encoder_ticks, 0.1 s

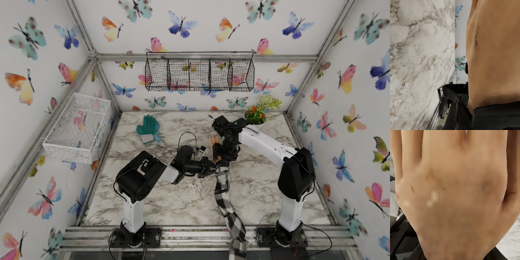R joints 36 111 98 -71 -7 35, 302 -62 133, 0 17 -99, 1 -99 -17, 59. L joints -36 110 43 48 52 -75, 263 -47 111, 0 -98 -21, 1 -21 98, 0. Camera -122 70 881, 63 -1 -78, -1 -100 1
2458,3315,3159,1236,1969,2445,59,1644,3301,2533,2592,2644,1193,0

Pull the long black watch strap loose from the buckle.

2458,3315,3159,1236,1969,2445,21,1635,3320,2548,2587,2625,1191,0
